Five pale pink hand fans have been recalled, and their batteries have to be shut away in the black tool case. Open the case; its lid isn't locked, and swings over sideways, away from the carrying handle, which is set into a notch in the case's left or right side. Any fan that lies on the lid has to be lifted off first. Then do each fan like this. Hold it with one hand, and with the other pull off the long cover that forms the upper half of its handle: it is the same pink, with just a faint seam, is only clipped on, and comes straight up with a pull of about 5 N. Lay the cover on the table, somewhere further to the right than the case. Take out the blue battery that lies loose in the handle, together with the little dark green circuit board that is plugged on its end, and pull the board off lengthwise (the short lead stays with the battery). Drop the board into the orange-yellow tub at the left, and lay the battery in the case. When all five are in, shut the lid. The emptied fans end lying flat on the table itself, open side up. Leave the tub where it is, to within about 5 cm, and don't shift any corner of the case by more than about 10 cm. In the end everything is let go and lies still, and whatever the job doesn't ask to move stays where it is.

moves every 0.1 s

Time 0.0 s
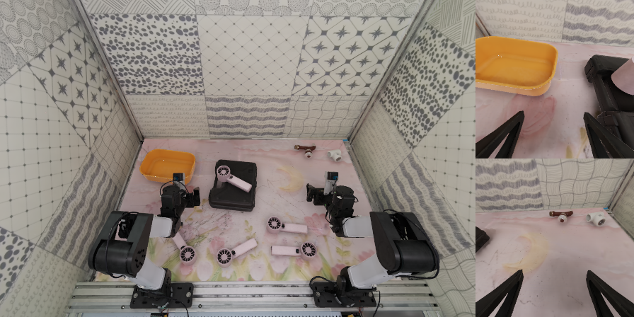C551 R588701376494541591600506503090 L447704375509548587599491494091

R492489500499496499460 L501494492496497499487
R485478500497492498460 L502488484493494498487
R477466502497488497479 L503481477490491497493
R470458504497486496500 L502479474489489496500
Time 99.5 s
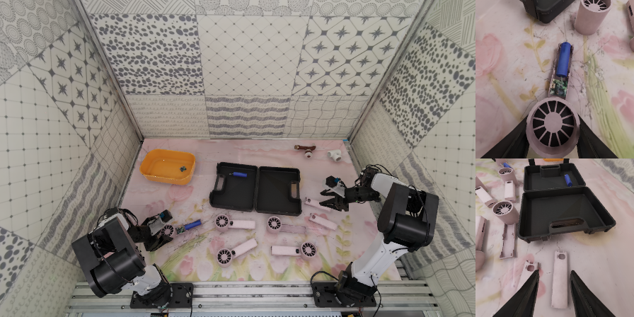C551 R585701360428565522529500596043 L433715329555577533552499415058

R460469492499494501500
R457477491500495501500
R456484491499495501500
R455491491499496501500
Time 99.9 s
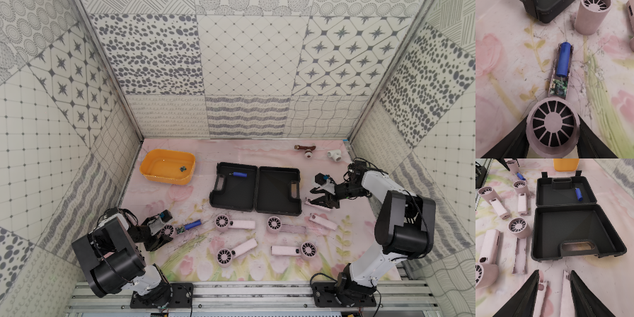C551 R572695357426566516521501598043 L433715329555577533552499415058

R455496492500496501500
R455497493501496501500
R456497495502497501500
R457496497503497500500
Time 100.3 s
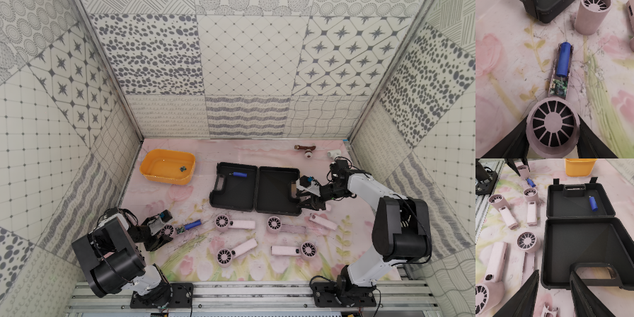C551 R557695354425565509514503599043 L433715329555577533552499415058

R457496498503497500500
R456496498504497500500
R456496498504497501500
R456496497504497501500
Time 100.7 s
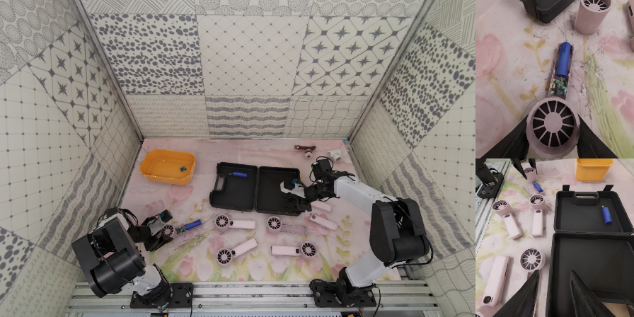C551 R543695351425566503508504600043 L433715329555577533552499415058

R456495499504497501500
R456495499504497501500
R456496499503497502500
R455496501504497502500
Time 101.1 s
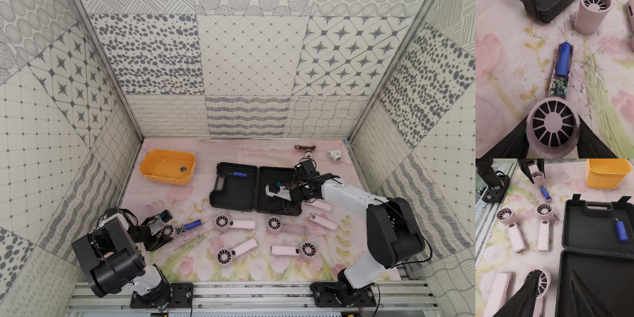C551 R530695348425566498501504600043 L433715329555577533552499415058

R454496502504497502500
R452495503504496502500
R451494504504496502500
R451494504504496502500
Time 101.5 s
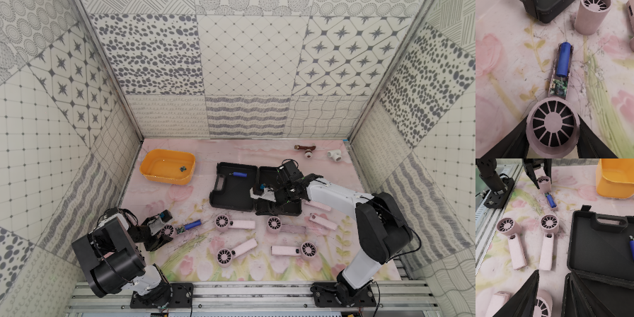C551 R516695346426567493495504600043 L433715329555577533552499415058

R452495502504496503500
R452495501504496503500
R451495500504496503500
R450495500504496503500
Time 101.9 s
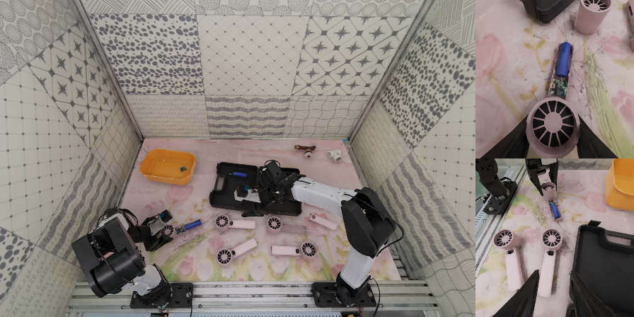C551 R502696344427567489488504599043 L433715329555577533552499415058

R450494500504496503500
R450495499503496503500
R450495499503496503500
R450495498503495503500
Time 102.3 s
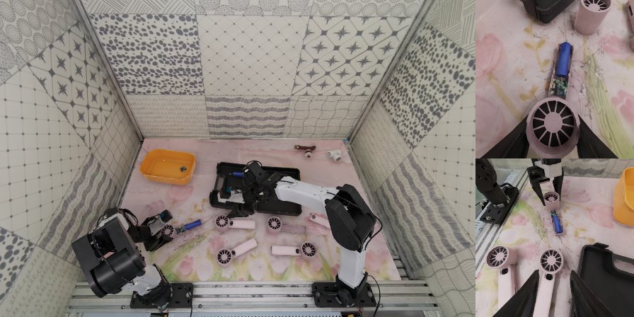C551 R488696343427567485482503598043 L433715329555577533552499415058

R451496496502495503500
R452497495502495503500
R452498493501495502500
R452499492501495502500
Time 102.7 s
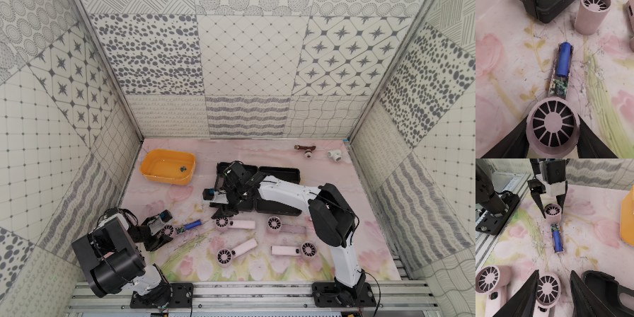C551 R473695341428566481476502597043 L433715329555577533552499415058

R452498492501495501500
R454502491501495501500
R456506492501495501500
R464516492501495501500
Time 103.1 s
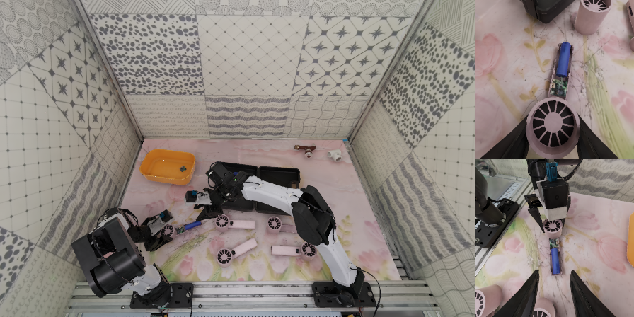C551 R459696340428566477470501595043 L433715329555577533552499415058

R471525492500495501500
R481530494500496501500
R485530496501497502500
R486524497502498503500
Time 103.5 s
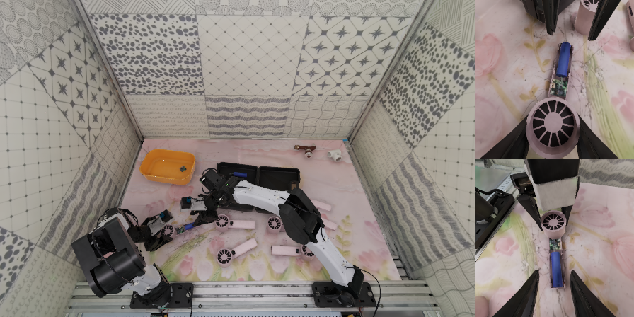C551 R456706338432568473469505595043 L433715329555577533552499415058

R485519497503498505500
R487514496503498505500
R489515495503498505500
R490516495502498504500
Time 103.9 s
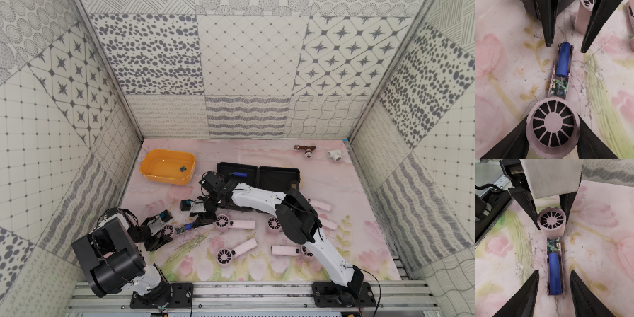C551 R454710338431567474468504595043 L433715329555577533552499415058

R490516495502498504500
R490516496502499503500
R491515495502499503500
R491514495502498503500
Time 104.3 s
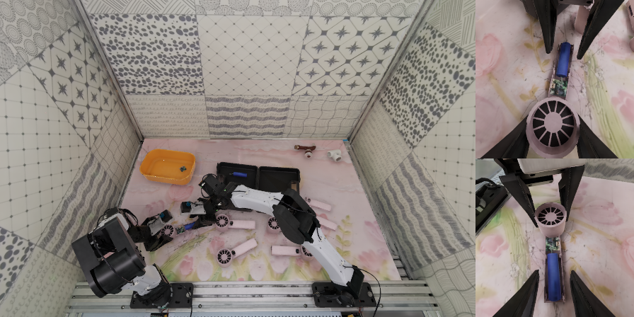C551 R454713338431567474468503595043 L433715329555577533552499415058

R491513495502498503500
R491513495502499503500
R491510495502499503500
R491507495502499503500
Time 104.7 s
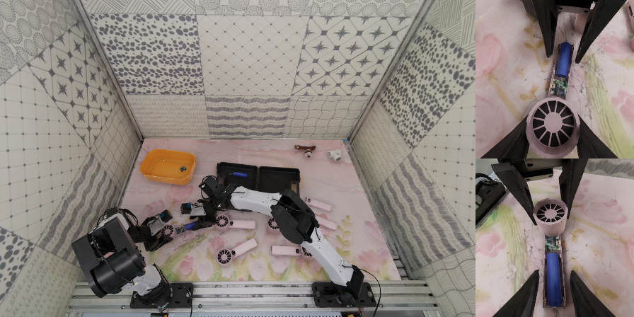C551 R453715338430567474468503595043 L433715329555577533552499415058

R492506495502499503500
R493506495502499503500
R493506496501499503500
R493506496
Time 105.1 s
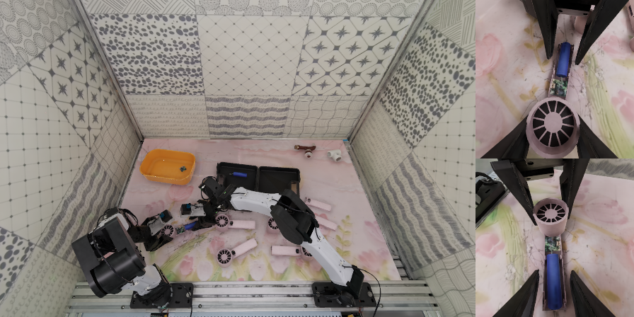C551 R453716338430567474467502594043 L433715329555577533552499415058

R493504496
R496503497
R498501499
hold
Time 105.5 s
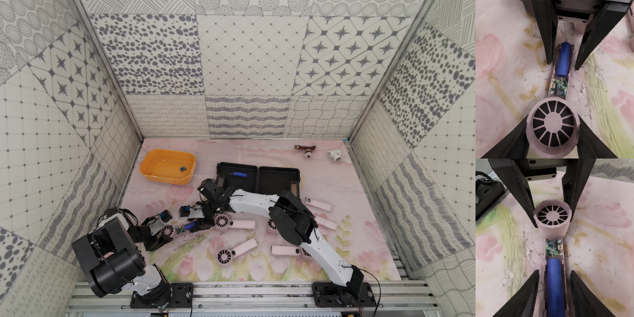C551 R451717337429565474467501594043 L433715329555577533552499415058

hold
hold
hold
R501500500500500499464
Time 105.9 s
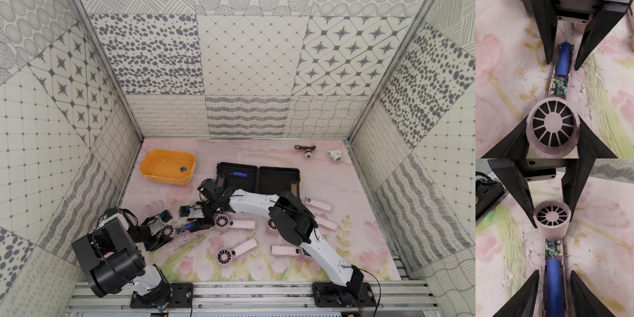C551 R451717337429565474467501594035 L433715329555577533552499415058

R501500500500500500464
R501500500500500500482
R501500502500501499490
R501500502500501499490
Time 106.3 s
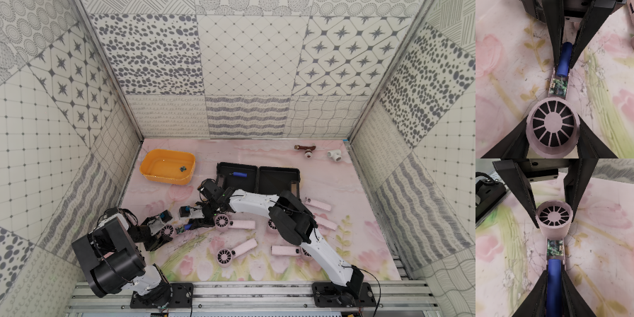C551 R451717337429565473466501594018 L433715329554577533551500414058

R501500502501501499490
R500496502
R500492502
R500483502
R500474502
R501463502
R501453503
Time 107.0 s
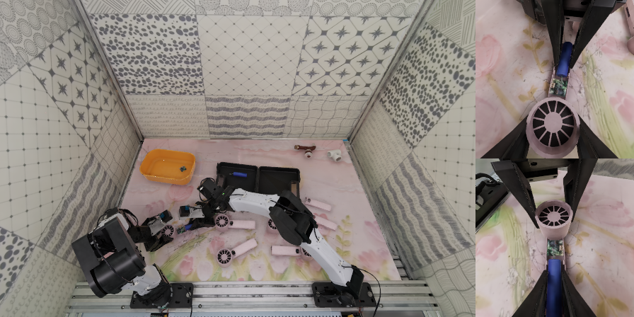C551 R452716336431567472466504594018 L434714329556576532552499414058

R502444505 L498501502
R503434506503501503490 L497502502
R503435509502500507490 L495502502500500503521
R501436510502499511490 L493503502500500504521
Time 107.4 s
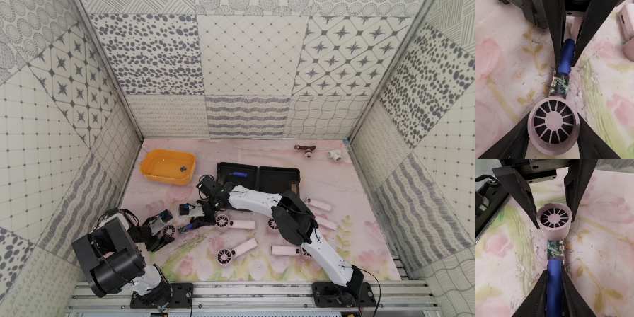C551 R454712336434570472467507594018 L434714329557575533552498415069

R500438514501498514490 L490491499500500504516
R500446516500497515490 L491477496
R500455513500495515490 L490462494
R500459510500494514490 L492455491500503499500
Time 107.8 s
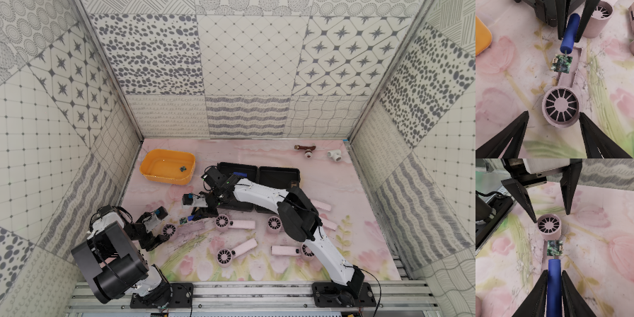C551 R456706342429564471468507594018 L429708330551578536555502417077

R498461506501494513490 L499463488499504497500
R498461506501494514490 L513471495499507493500
R499464507500494514490 L525478503500508489500
R500465510500494515490 L530477514503509487500
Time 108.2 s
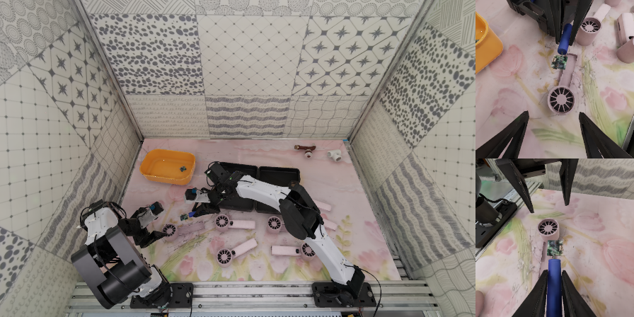C551 R457703344426559468466507594018 L429700330554577534552502415077

R500465513500494516490 L533475521505508485500
R498468509501494514490 L525480517504505487500
R498471507502494513490 L523480516504504487500
R498476505501494512490 L521481516504503487500
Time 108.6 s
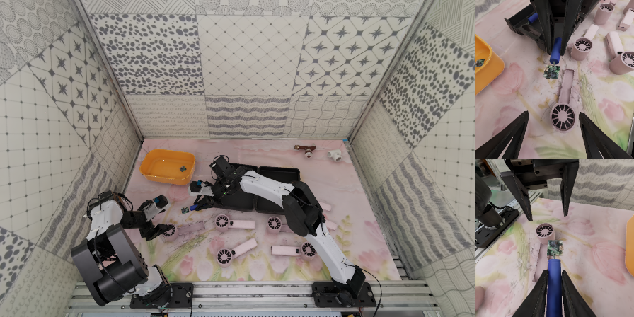C551 R458698349422553467465506593018 L435695335561572533547501412077

R499479505501494511490 L521480518504504487500
R497481503501494510490 L517483513504503489500
R498483504501495509490 L515485512504503491473
R499484504501495508490 L514486511504503491473
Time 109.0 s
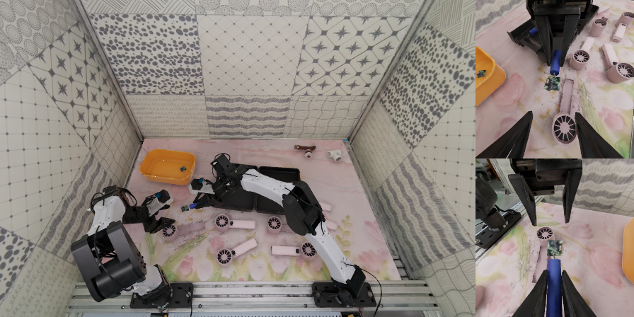C551 R458696350420549465462505592018 L439692339566567533545499411058

R499485503501496508490 L513486512504503492485
R499485503501496508490 L512487512504503492500
R499485502501496508490 L512487511504503492500
R499486502501496507490 L512488510504503492500
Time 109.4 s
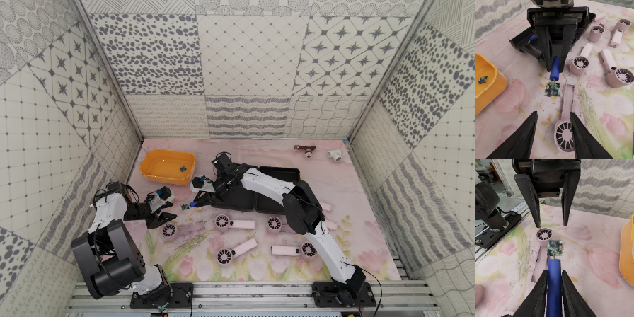C551 R458696351419547464462505592018 L441691341569565533544499410051

R499487503501496507490 L511488510504503493500
R499487503501496507490 L510488509503502493500
R499487502501496506490 L508490508503502494500
R499486500501496506490 L507491506503502494500
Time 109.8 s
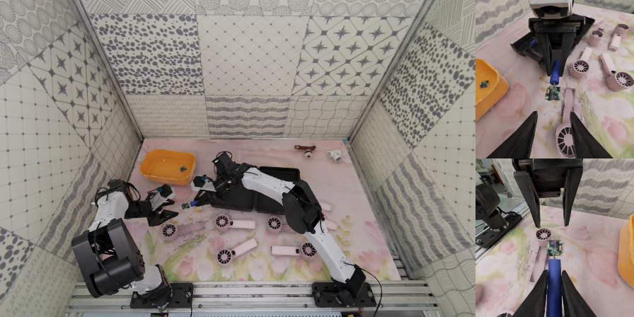C551 R458696352419546463461505592018 L442689343570563534544499410051

R499486499501496506490 L506492504502502495500
R499487499501497505490 L506493504502502495500
R499488499501497505490 L506493504502502495500
R499488500501497505490 L506493503502502495500
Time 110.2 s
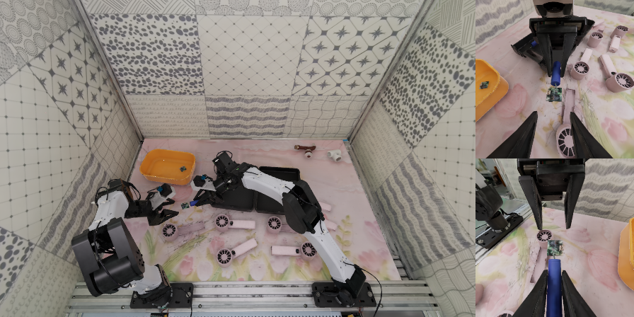C551 R458694351419544462459504591018 L442689343571562534544499410051

R499491500501498504490 L506494502502502496500
R500494500 L504495500502502497500
L503497499
L501499499
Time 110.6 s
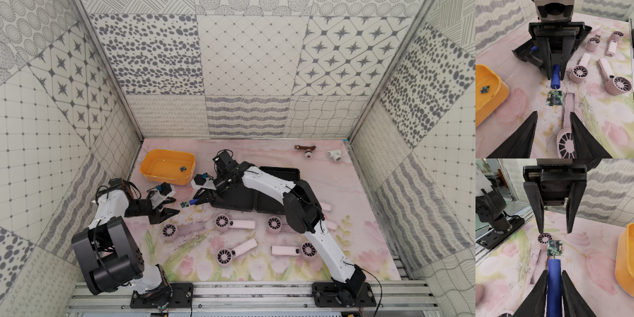C551 R458692351418542461458502591018 L444687344574559534542499409051

hold
hold
hold
hold
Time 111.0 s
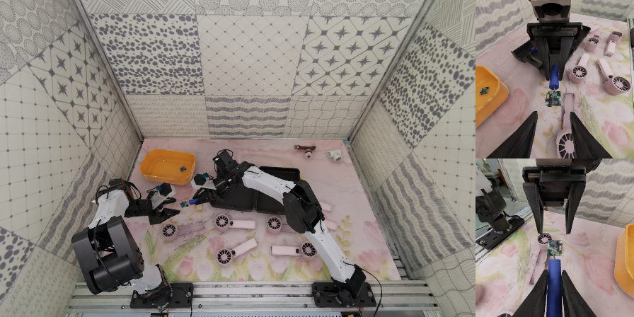C551 R458692352418541461458502591018 L444687344574558533542499409051

hold
L505503503
L510506505
L513508506
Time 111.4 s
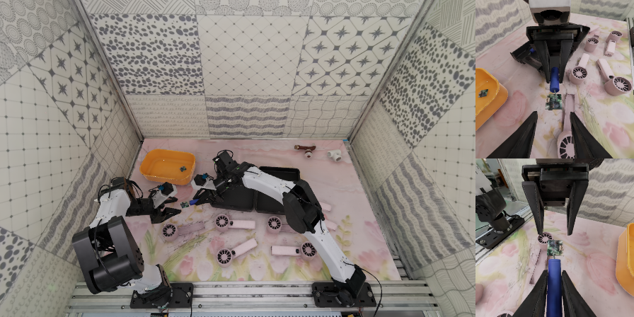C551 R458693351418541461458502591018 L446688345574558532540500408051

L510508505
R500498500 L507506504499497501500
L506504505500497501500
R500498500 L507504504
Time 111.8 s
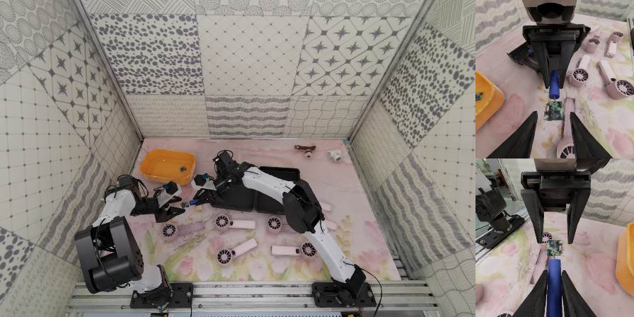C551 R458693351418542461458502591018 L449689346575558532540499408051

R500498500 L507505504
R500498501 L507505504
R500498501 L505504503
R500497501 L502503502
